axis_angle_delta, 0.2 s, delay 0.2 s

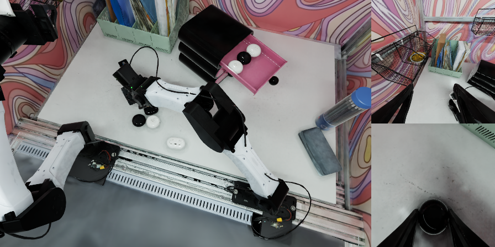R 267 240 14, 44 48 -76, 74 -68 0, 50. L 198 362 387, 93 23 -27, 24 -97 0, 72. Camera -96 -66 696, 38 10 -92, 28 -96 0

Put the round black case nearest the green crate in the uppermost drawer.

right position: 0.2 -1.3 3.7; rotation: -0.27 0.30 -0.91 3.3; gripper: 2.6
left rotation: -0.39 0.59 0.70 0.1
